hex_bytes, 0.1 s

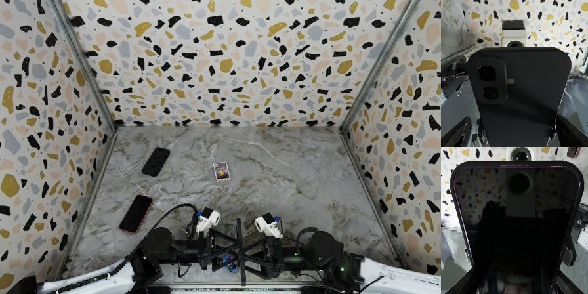R 66 639 187, -100 2 0, 2 100 -1, 74. L 45 645 208, 100 -7 -1, -7 -100 1, 87. Camera 889, 1 76 65, 100 -1 0

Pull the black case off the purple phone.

8008008008008008005207F78038028008008000CB
